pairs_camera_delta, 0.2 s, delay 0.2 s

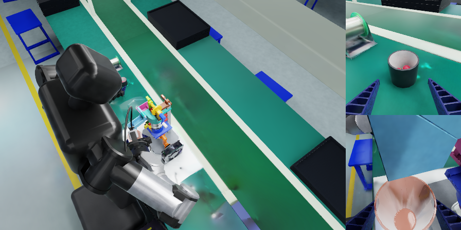R -203 121 1212, -33 -41 85, 93 -32 20, 79. L -361 -206 1548, 38 -62 69, 92 33 -21, 75. Camera 1228, 0 -53 -84

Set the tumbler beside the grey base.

R: position x=+1 y=+0 z=+3 rotation rx=+0.2 ry=+0.1 rz=-0.1 grip=-16 | L: position x=+0 y=+0 z=+0 grip=+1
